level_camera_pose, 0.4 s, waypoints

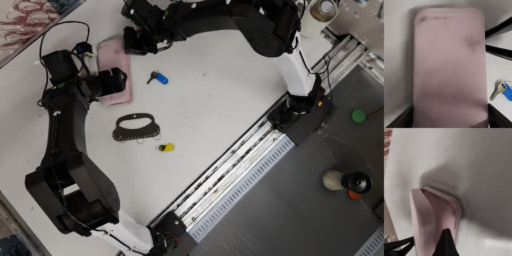R -203 736 366, -68 73 -1, 72 67 17, 0. L -247 725 265, 22 84 50, 94 -31 11, 90. Camera 770, 0 99 16, 100 0 0
R449684341432573499572567517000 L438681316522584550594469511090

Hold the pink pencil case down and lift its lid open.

R448684341431573500572568516000 L438681316522584550594469511083
